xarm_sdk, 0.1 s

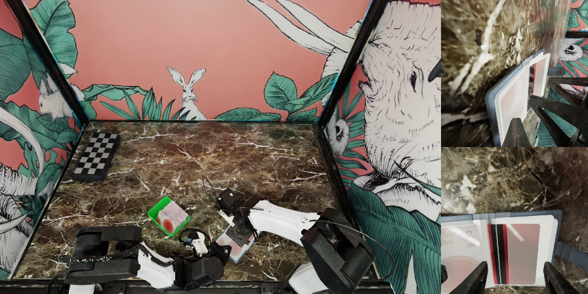R 195 -160 32, 20 -5 -98, 73 -66 18, 60. L 136 -107 20, 62 -59 -52, 38 -34 86, 0. Camera -128 -75 881, 63 -1 -77, 0 -100 1
right.set_servo_cartesian([194.8, -160.5, 31.6, 169.3, -5.2, 49.0])
right.set_gripper_position(549)
left.set_servo_cartesian([136.2, -107.3, 20.4, 121.0, 0.8, 46.9])
left.set_gripper_position(0)

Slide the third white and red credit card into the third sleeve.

right.set_servo_cartesian([197.2, -159.6, 33.0, 169.7, -5.8, 48.9])
right.set_gripper_position(543)
left.set_servo_cartesian([134.5, -104.4, 16.6, 122.3, 0.2, 46.4])
